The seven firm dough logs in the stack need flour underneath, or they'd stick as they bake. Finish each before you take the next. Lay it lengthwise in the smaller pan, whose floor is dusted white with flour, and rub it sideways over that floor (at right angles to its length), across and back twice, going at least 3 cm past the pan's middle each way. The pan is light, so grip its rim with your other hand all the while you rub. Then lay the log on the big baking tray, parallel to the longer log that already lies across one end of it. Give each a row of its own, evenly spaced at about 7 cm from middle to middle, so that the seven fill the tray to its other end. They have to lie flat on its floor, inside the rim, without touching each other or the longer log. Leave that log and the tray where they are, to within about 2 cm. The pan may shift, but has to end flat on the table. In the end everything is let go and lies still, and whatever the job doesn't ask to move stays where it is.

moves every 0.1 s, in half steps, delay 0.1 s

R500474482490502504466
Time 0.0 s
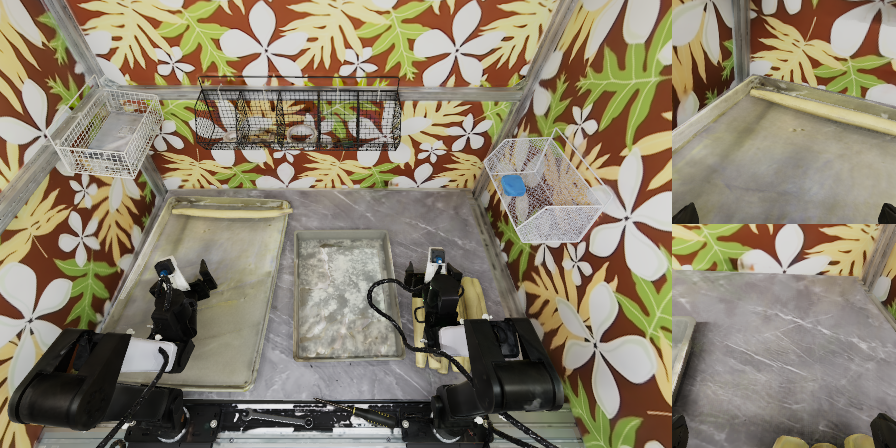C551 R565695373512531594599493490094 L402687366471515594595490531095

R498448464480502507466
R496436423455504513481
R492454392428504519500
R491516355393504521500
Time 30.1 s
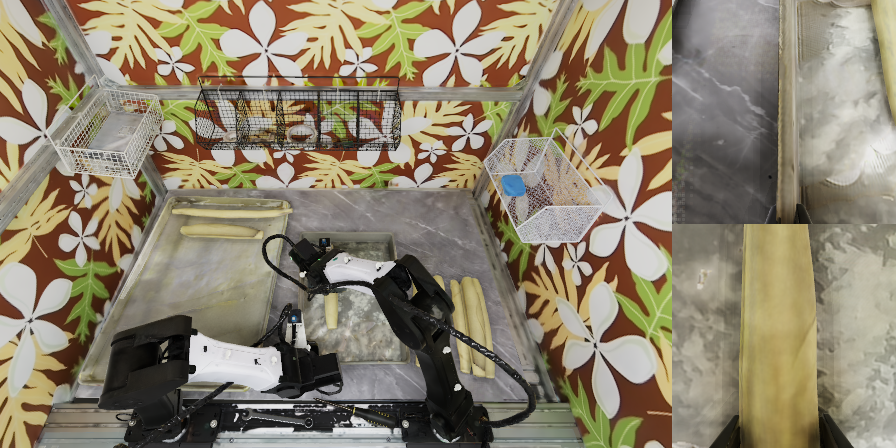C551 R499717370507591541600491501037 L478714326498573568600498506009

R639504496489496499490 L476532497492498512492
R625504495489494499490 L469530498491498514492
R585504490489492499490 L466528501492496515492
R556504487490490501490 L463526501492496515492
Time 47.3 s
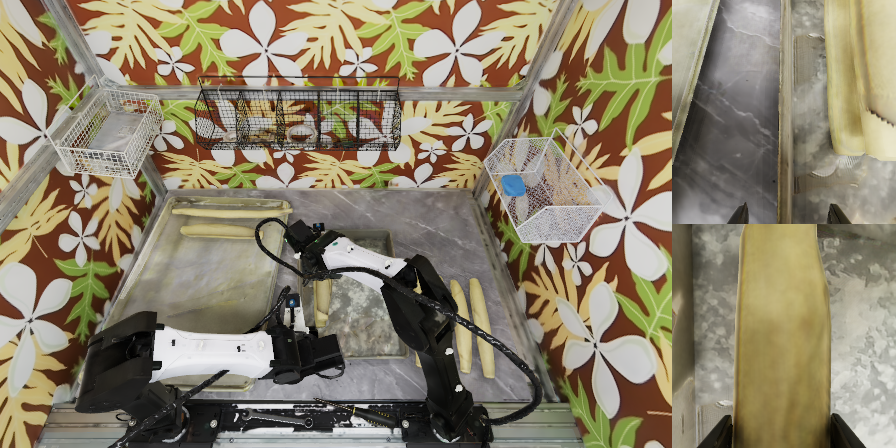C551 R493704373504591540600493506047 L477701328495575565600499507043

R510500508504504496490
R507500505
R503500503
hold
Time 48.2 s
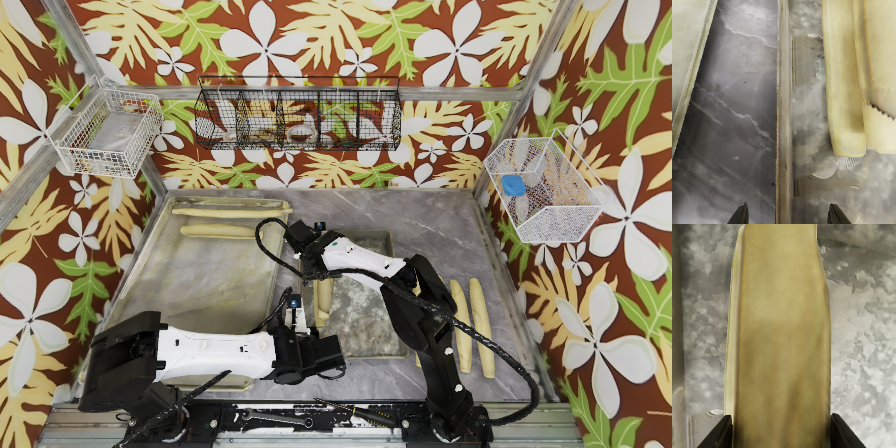C551 R494705374507590542600491504047 L477703328495575566600501507043

R509588489493500495490 L496578498
R506568492 L506552500500500494478
R508576490 L510536502500500492478
R509580489493498498490 L504524499499500496468
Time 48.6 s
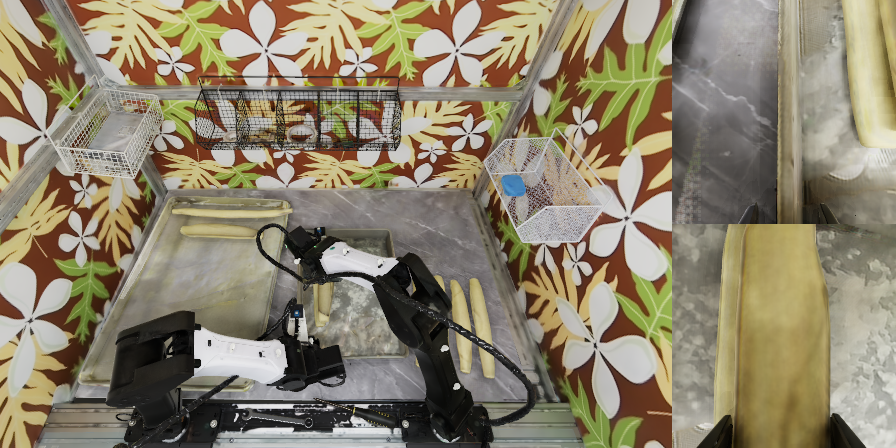C551 R494710374508590542599490503047 L477714328493575566600504507027

R508584488493498498490 L495522494496500501479
R509592486490500498490 L500524492493502501491
R508602485490500498490 L499524490492502500491
R542580487487500501490 L496530487490502501491
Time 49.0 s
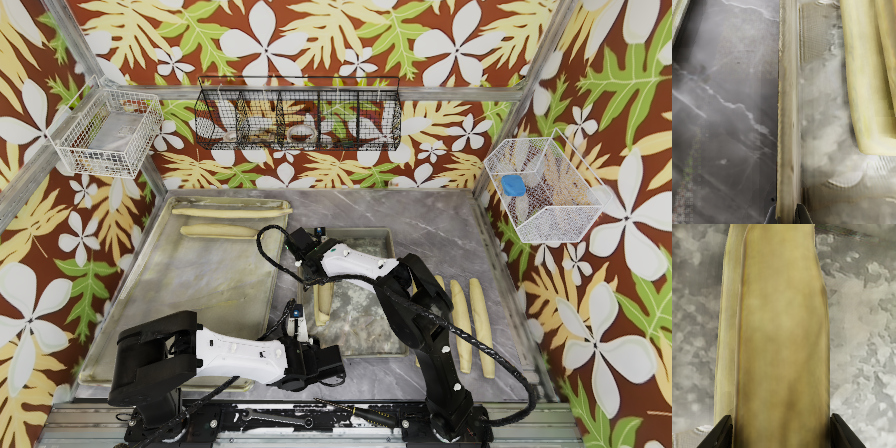C551 R494710375507589545599490504047 L476714330493573568600503508010

R574560487487500504490 L494536484491502502491
R617562486483500502490 L492530483492502500491
R654562485478500493490 L491526481492502500491
R662556483475498487490 L486520478490502501491
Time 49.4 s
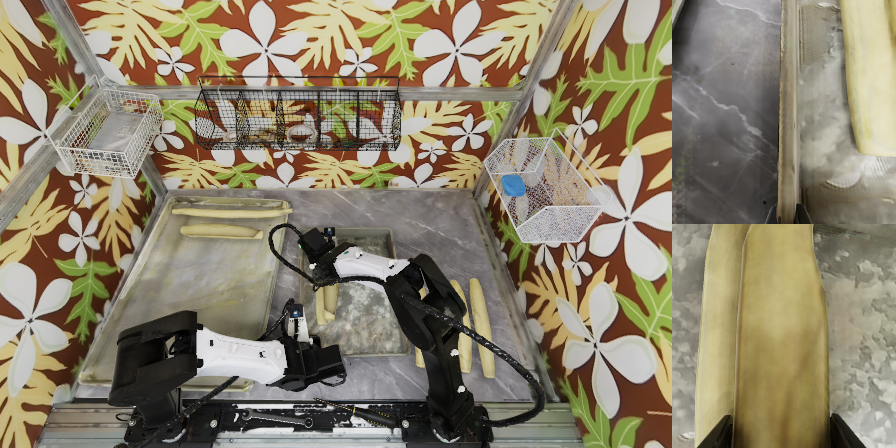C551 R502713376502589545600496502047 L478714330495572569600498509010

R638524483482496492490 L479516476490502504492
R612526478482496489490 L469514474490502509492
R588524472482494489490 L465512473488500511492
R503530476481494488490 L462512475488500514493
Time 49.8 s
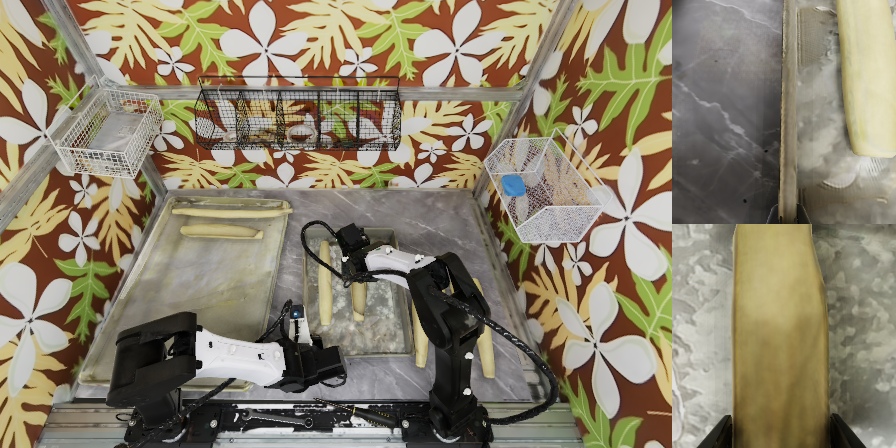C551 R518715377502591541600498501047 L480714330500572570599493508008

R433536482481496488490 L460512477488500514493
R385534480481498488490 L460512477488500514493
R356534474482498495490 L463512477488502514493
R353534463481500506490 L470512479488504516493
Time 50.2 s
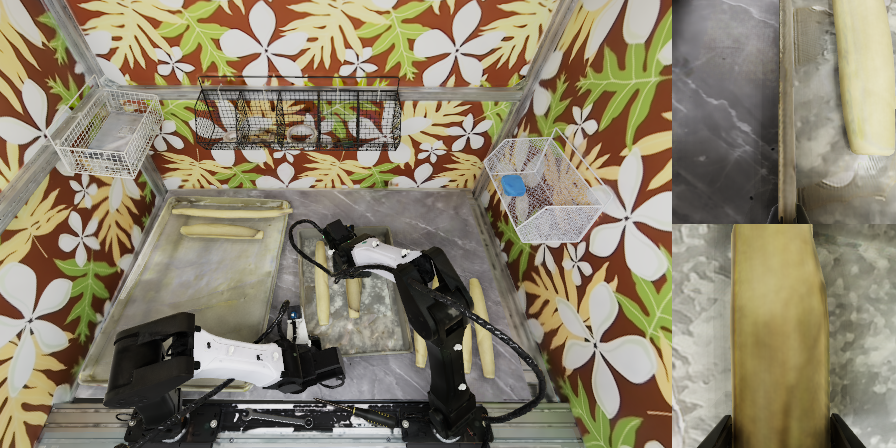C551 R512715380511592539599488502047 L479714329498571570599492511008

R354536457479500513490 L478512479488508516493
R378536454478498514490 L484512479489510515493
R403536452477496516490 L485512481489512515493
R489528446475496517490 L490512482489512515493
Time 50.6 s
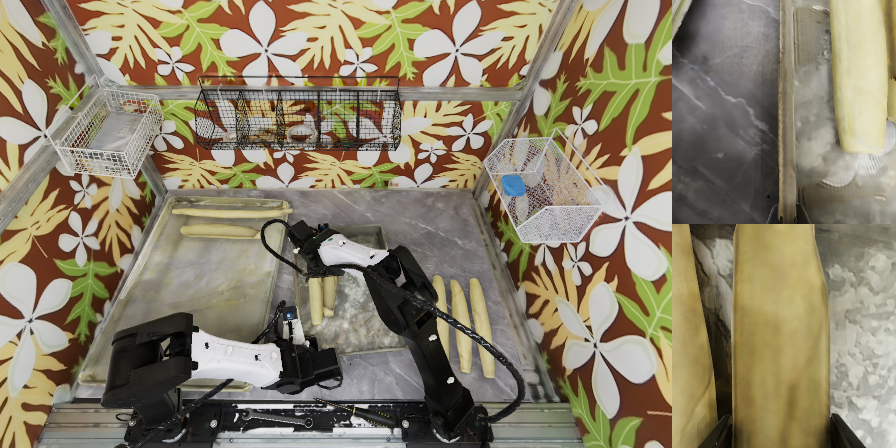C551 R497715381516591538599483499047 L476714329496572570599492514008

R555520442474492518490 L491510484491512514493
R602522443474490518490 L494510484491512514493
R636522448471490510490 L492510485491510514493
R642524461474492501490 L486510494492506512493
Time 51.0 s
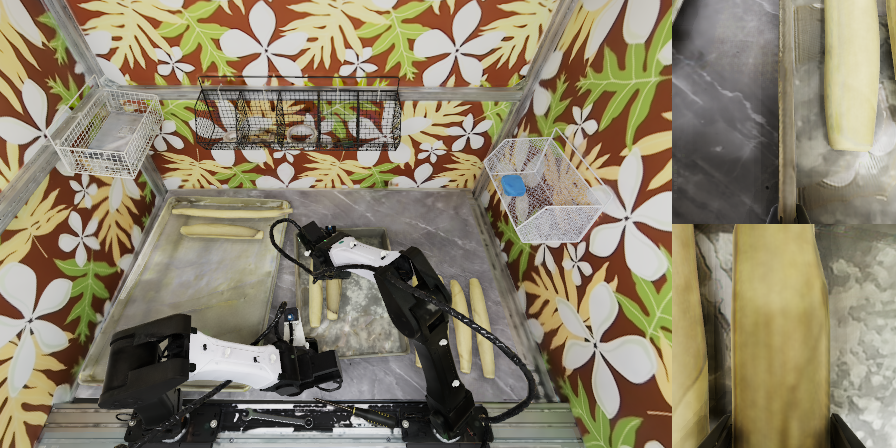C551 R502715378507593536600492500047 L478714328498573569599493510009

R640526471478494496490 L479510497494500511493
R610524473479496495490 L475510499495496510493
R587522471481494490490 L473510500498496510493
R504528475482494489490 L472510499498496510493
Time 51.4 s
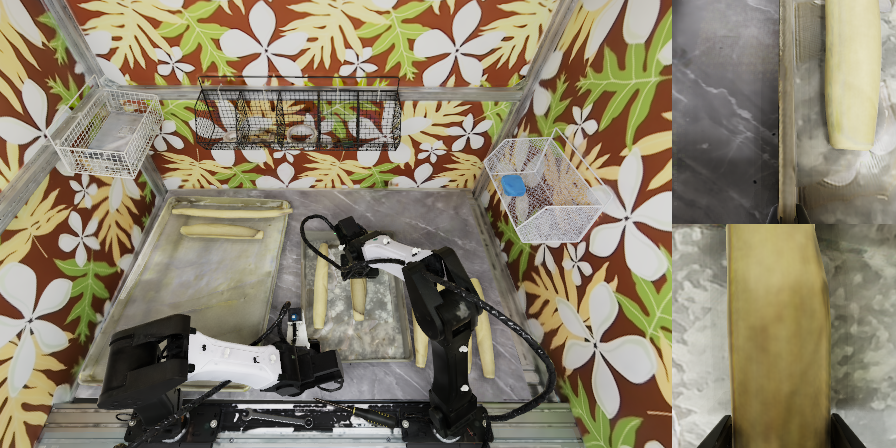C551 R518716378502595531600497501047 L479714327500574568600494506009

R436536477481496488490 L473510497498496510493
R388534474481500490490 L475510496498496510493
R356536471482500495490 L475510496498496510493
R349534461481498506490 L483510496497498508492
